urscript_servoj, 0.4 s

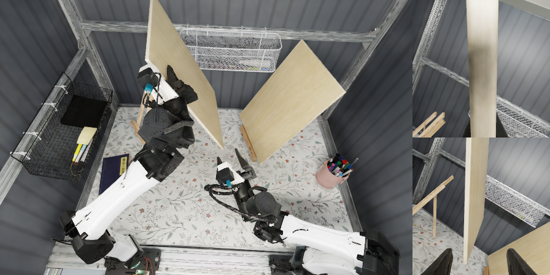R joints 64 70 40 45 43 -40, 259 -24 341, 92 36 17, 24 -84 48, 57. L joints -46 85 101 15 -59 0, 356 148 584, 93 28 26, 14 -89 44, 9. Camera -91 33 953, 57 2 -82, 5 -100 1
servoj([1.1223, 1.2165, 0.7013, 0.7939, 0.7441, -0.7021]) # right
rq_move(95) # right
servoj([-0.8075, 1.4891, 1.7685, 0.2632, -1.0301, -0.0021]) # left
rq_move(230) # left

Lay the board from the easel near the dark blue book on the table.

servoj([1.0799, 1.5617, 0.8669, 1.1259, 0.7535, -0.7808]) # right
rq_move(97) # right
servoj([-0.8083, 1.4929, 1.7670, 0.2587, -1.0240, 0.0020]) # left
rq_move(255) # left
